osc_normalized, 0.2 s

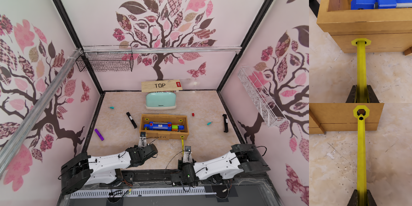R 99 -114 59, 72 -5 -70, -8 -100 -1, 12. L 190 143 60, 70 -5 -71, -9 -100 -2, 12. Camera -128 71 888, 64 -1 -77, -2 -100 -1

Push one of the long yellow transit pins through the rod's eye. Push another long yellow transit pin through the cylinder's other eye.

[0.000, 0.000, 0.000, 0.000, 0.000, 0.000, 1.00, 0.027, -0.002, 0.003, 0.000, 0.000, 0.000, 0.99]
